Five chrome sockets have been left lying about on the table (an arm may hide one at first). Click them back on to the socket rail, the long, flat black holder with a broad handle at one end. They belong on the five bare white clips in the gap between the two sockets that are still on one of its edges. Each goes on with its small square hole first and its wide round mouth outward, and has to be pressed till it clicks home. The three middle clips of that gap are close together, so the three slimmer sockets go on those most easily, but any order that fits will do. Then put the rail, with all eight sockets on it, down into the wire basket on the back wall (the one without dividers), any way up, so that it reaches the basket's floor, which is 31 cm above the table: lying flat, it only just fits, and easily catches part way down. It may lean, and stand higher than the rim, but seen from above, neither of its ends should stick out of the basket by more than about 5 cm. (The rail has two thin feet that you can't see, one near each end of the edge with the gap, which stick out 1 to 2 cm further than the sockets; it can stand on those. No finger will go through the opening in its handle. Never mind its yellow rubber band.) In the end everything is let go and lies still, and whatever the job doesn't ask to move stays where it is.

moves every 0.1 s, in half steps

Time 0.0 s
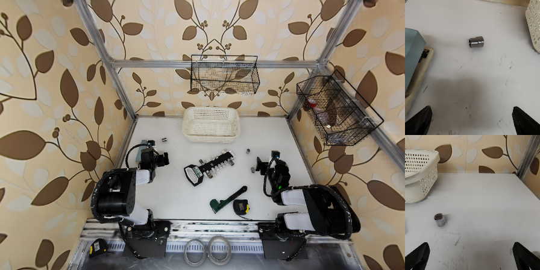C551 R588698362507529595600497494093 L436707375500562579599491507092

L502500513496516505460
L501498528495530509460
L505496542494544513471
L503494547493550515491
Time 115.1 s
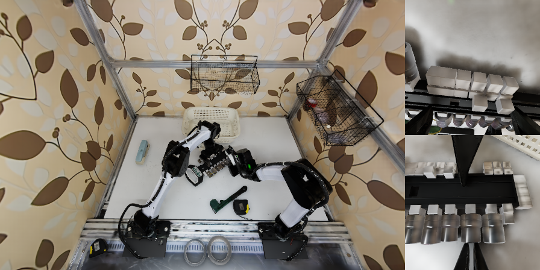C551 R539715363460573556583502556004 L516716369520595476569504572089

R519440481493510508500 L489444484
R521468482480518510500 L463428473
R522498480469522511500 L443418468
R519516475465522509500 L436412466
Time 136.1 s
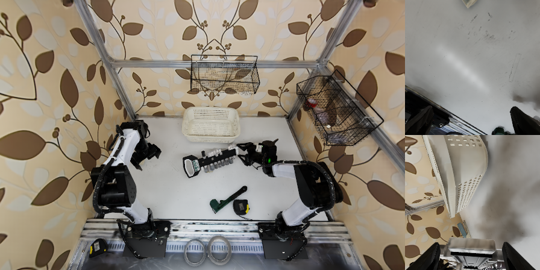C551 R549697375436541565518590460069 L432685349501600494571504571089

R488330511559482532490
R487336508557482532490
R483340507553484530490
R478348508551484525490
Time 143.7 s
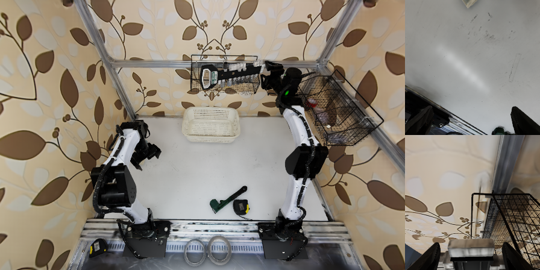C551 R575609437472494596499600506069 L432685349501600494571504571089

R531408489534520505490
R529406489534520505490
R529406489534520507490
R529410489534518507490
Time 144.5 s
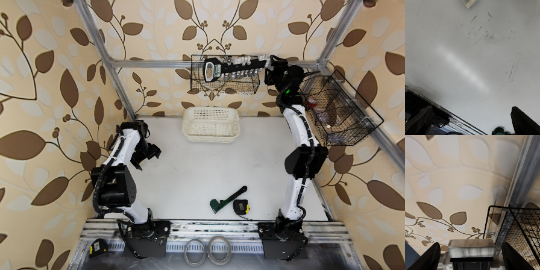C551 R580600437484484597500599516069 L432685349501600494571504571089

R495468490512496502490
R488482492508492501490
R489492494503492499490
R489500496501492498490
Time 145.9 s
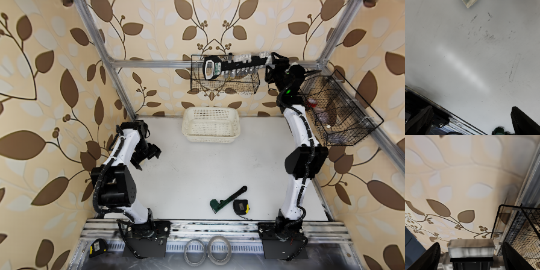C551 R579597436481479596498598521069 L432685349501600494571504571089

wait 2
R503500503494500506490
R504498506487500513490
R501500504481514513490
R496500505478526509490
R490520509477536501490
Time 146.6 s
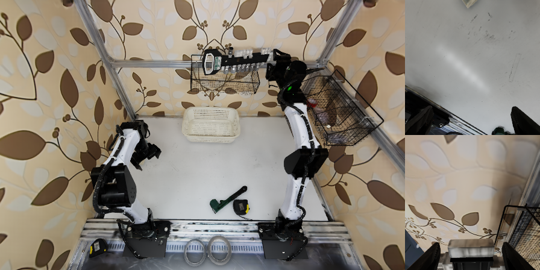C551 R579592434488481597497598518069 L432685349501600494571504571089

R486544516475540494490
R489572528475534481490
R495586534474528472490
R502582537479520470490
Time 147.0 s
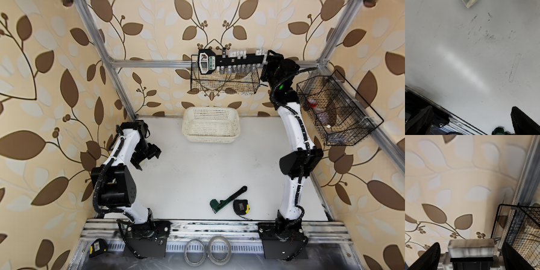C551 R575596434500489599506599511069 L432685349501600494571504571089

R502572532484512471490
R497558527489506475490
R493542521493502483490
R489526515498500487490
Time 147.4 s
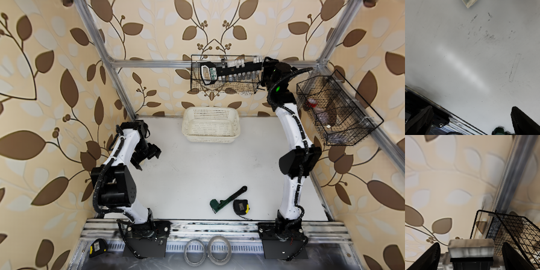C551 R576604437504496600518598503069 L432685349501600494571504571089

R488516511501498490490
R484518509503498491490
R483512507505498491490
R483500501507496492490
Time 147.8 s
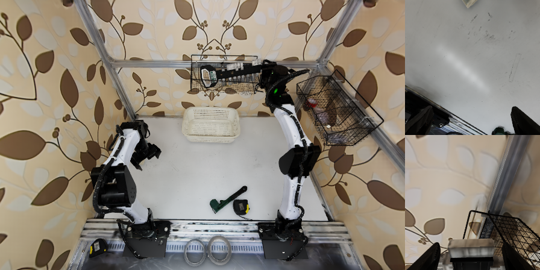C551 R576608439505497600519598502069 L432685349501600494571504571089

R484496497504496489490
R487496496501496490490
R487494494499498489490
R487494494499498489490
R487494494499498489490
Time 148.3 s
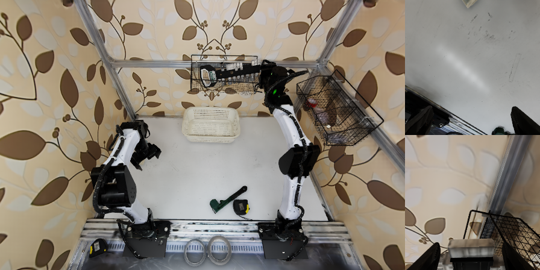C551 R576608439505495600519598504069 L432685349501600494571504571089

R489494494499498489490
R489496494499498489490
R491498495499496491490
R494502498498496493490
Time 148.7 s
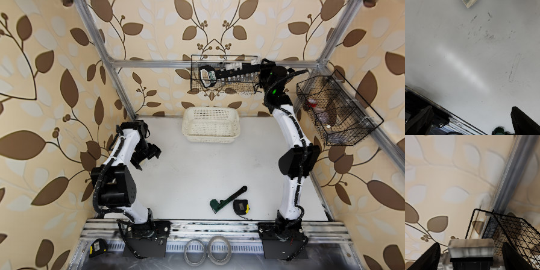C551 R575607438505494600522598505069 L432685349501600494571504571089

R498508499
R499510502
R499512502
R499512504
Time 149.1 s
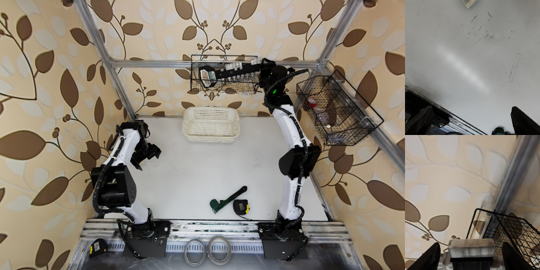C551 R575606438504493600523597506069 L432685349501600494571504571089

R499514504
R499506504496496499490
R499498504494494498490
R499498504492486497490
R496500505491480497490
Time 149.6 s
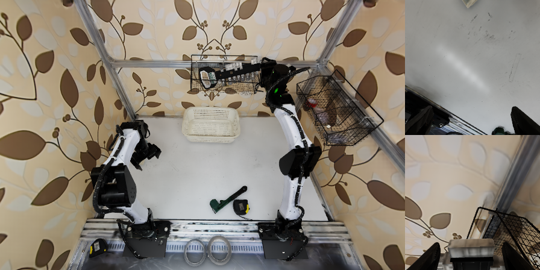C551 R574604437500494600525597505069 L432685349501600494571504571089

R495508509489474501490
R497514514487474502490
R496520518486476504490
R492526523487478506490
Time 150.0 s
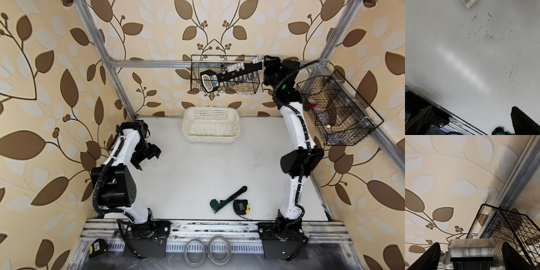C551 R576602436490498599528596505069 L432685349501600494571504571089

R489538521488482511490
R490544522490488511490
R492548523490492511490
R493552521490496511490
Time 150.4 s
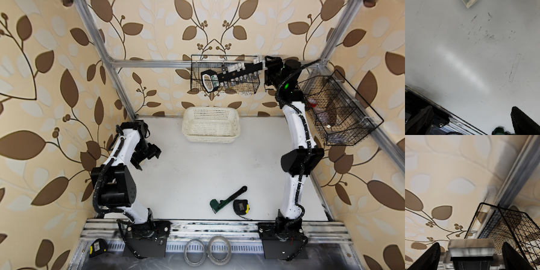C551 R576603436485499599526596505069 L432685349501600494571504571089

R492550518490496509490
R490546516489498507490
R489538513491498503490
R490534511491498501490
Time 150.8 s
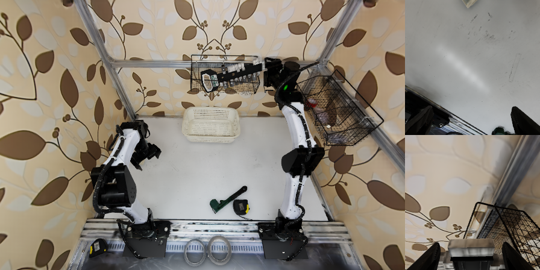C551 R576605437485499599523597504069 L432685349501600494571504571089

R490536511491498501490
R492534512491498501490
R492534512491498501490
R492532512491498501490
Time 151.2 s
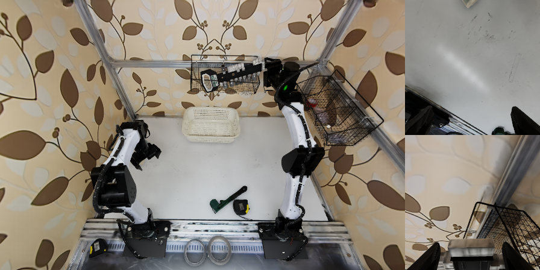C551 R576605437485499599522597504069 L432685349501600494571504571089

R492532510491498501490
R492532510491498501490
R492530510491498501490
R492526510492498499490
R493524508494498498490
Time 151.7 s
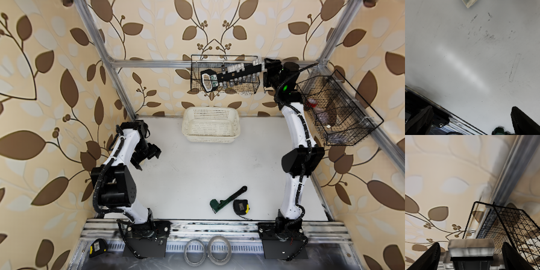C551 R576606437484500599521598503069 L432685349501600494571504571089

R493522508494498498490
R493522508494498498490
R495522509494498498490
R495520509
R497518508
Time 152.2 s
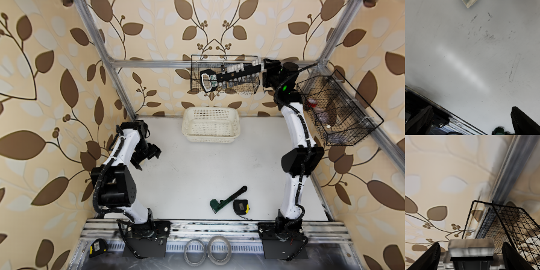C551 R576607438484500599520598503069 L432685349501600494571504571089

R498516506
R499514504497500495490
R499514504497500495490
R499512504497500495490
R499514504497500495490
R499514504
R499512502
R499512502
R499512502
R499514504
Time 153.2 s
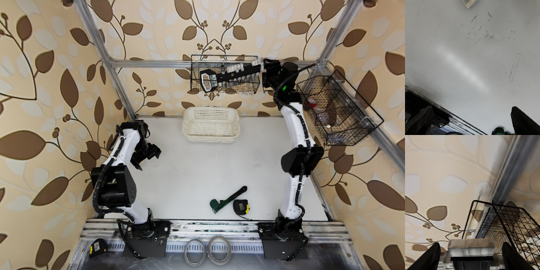C551 R576607438484500599520598503069 L432685349501600494571504571089

R499512502
R499512502
R499512502495500496490
R500512500495500496490
R500506500497496497490
R501500498499492496490
R501500496499488496490
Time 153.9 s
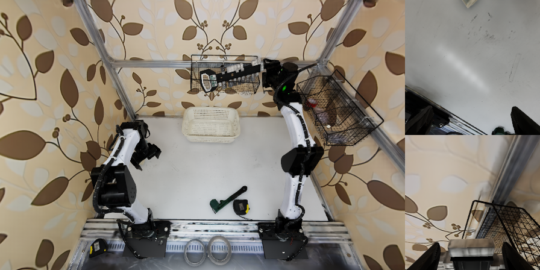C551 R575607438483500599520598504069 L432685349501600494571504571089

R500498494501484496490
R500498494501484496490
R500498494501484496490
R499498496499492497490
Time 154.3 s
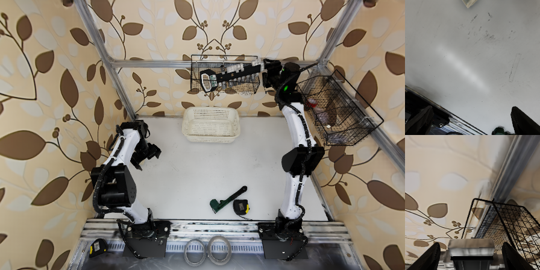C551 R575607438479500598520598504069 L432685349501600494571504571089

R500500500497500497490
R501502504496508499490
R502508507494512498490
R505520510494512500490
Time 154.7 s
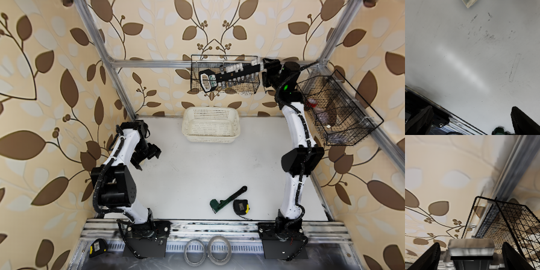C551 R574606437479500598522597505069 L432685349501600494571504571089

R508528513493510502490
R514530515493508502490
R515538513491508503490
R515542513491508503490
